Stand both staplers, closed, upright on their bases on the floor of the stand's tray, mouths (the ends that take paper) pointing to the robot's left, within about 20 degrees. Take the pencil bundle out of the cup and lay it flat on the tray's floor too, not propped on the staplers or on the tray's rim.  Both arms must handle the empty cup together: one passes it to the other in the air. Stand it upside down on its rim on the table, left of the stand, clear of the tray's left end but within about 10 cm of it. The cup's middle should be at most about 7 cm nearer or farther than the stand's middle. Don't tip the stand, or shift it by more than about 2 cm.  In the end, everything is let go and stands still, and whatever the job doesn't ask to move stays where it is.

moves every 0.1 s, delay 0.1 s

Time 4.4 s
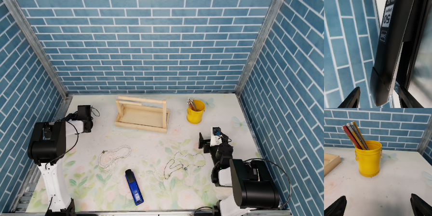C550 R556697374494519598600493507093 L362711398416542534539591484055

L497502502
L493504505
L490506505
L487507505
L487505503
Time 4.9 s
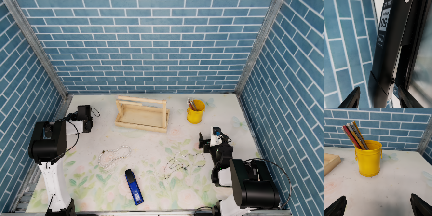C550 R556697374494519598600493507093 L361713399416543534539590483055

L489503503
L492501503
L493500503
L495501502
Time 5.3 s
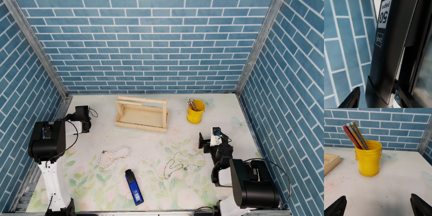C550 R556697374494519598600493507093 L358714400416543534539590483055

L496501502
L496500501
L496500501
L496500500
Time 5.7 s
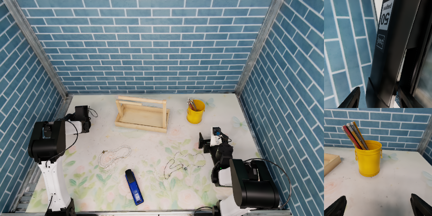C550 R556697374494519598600493507093 L358714400416542534539591483055

L497501500
hold
hold
hold
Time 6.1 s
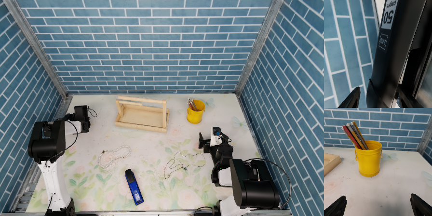C550 R556697374494519598600493507093 L357714400416542534539591484055

hold
L500502500499500500460
L500503500500500500460
L500502500500500500461
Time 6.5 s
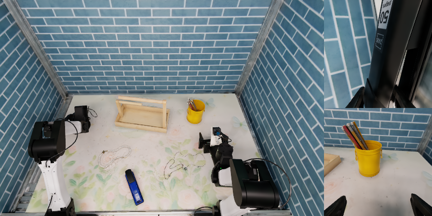C550 R556697374494519598600493507093 L357715400416543534539590483041

L501502500500500500461
L501502499500500500461
L501502499
L501501498499500500490
L501501497498500500490
L501496497
L501491496497500500490
L501481498498500500490
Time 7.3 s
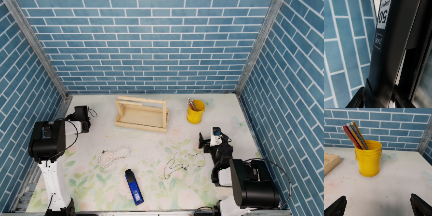C550 R556697374494519598600493507093 L357715400416543534539590483041

L501472499500500500490
L501472499
L501473499
L500473501504499501490
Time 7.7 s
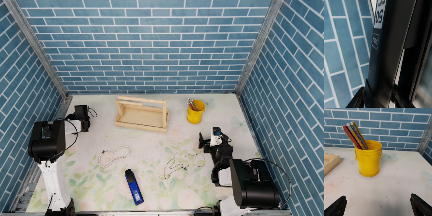C550 R556697374494519598600493507093 L357714400417545533540589479040

L500473501505499501490
L500473502505499501490
L500475502506499501490
L500477504507499502490
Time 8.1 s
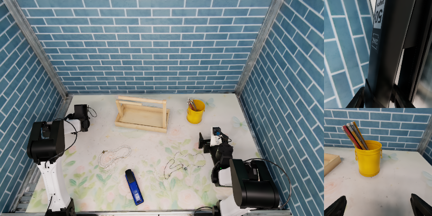C550 R556697374494519598600493507093 L357713399417546532540589478040

L499483504506499502490
L499491503504499501490
L499496503503499501490
L500497503503499501490
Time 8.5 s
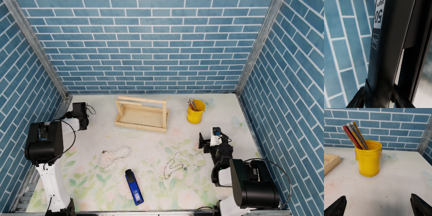C550 R556697374494519598600493507093 L357709400417544533540590481040

L500497502
L499498501
hold
hold
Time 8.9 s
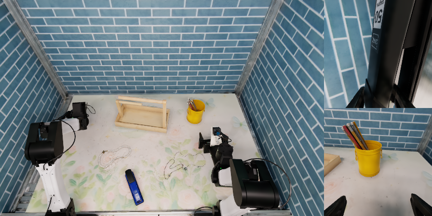C550 R556697374494519598600493507093 L357708400416543534539590483040

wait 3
L500502500
L500502500
L500502500
L500502500
L508491504499504500490
L517480508498508500490
L539475511498517500490
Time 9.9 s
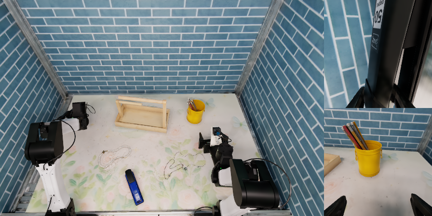C550 R556697374494519598600493507093 L357707400416542534539591484040

L560473513498526500490
L580479510498533499490
L589492506496537499490
L588501500495537500490
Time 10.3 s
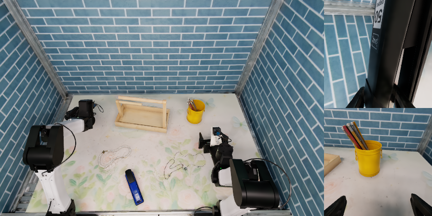C550 R556697374494519598600493507093 L375698403425541552534591476040

L585502497495536500490
L572500494497530500490
L561495495500526500490
L547494496501521499490
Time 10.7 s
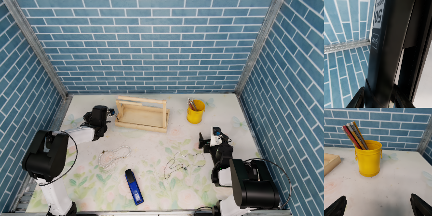C550 R556697374494519598600493507093 L400699402444543571523590463040

L538496497501518499490
L537495498502518499490
L541493499503520499490
L557489495505525499490
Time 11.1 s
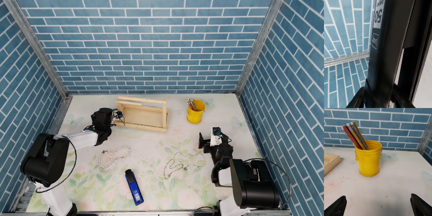C550 R556697374494519598600493507093 L411697401455542579517591462040

L570484492507530499490
L583481485509535499490
L590480480510538499490
L586482478510537499490
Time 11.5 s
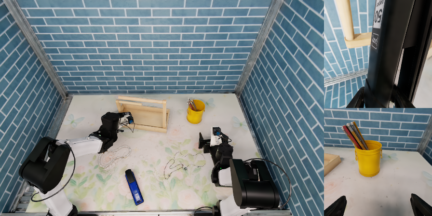C550 R556697374494519598600493507093 L431693397477538590507593463040

L580485477509535500490
L566494488506529500490
L555501499504524501490
L537510519502517501490
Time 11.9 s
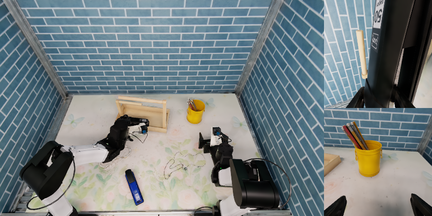C550 R556697374494519598600493507093 L453690391504532595497595468040

L525518535500511502490
L517517537499508502490
L512511532499506501490
L510505518499506500490
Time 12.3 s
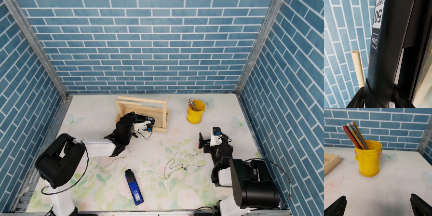C550 R556697374494519598600493507093 L459694400508532594493595468040

L511505508499507500490
L510509501498507501490
L509512500497507502490
L509512500497507501490
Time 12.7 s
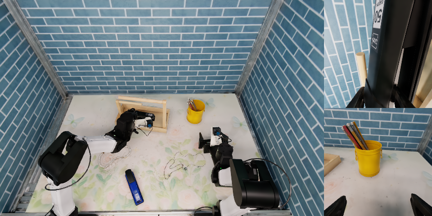C550 R556697374494519598600493507093 L459693404508531595494595470040

L509511500497507501490
L508509500498506501490
L506506501499504501490
L503502501
